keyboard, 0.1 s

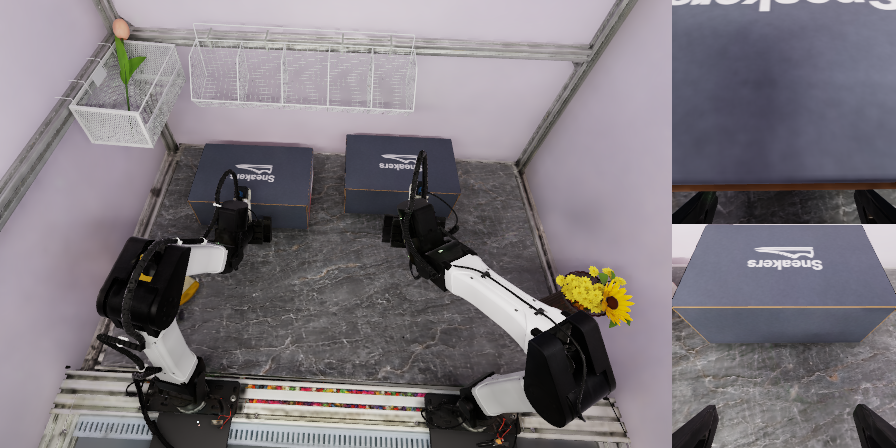R 191 735 495, 4 60 80, 100 -1 -5, 91. L -218 851 570, 3 60 80, 100 0 -4, 92. Camera 908, 2 83 55, 100 -2 0

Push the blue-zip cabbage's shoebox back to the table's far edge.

L> w12
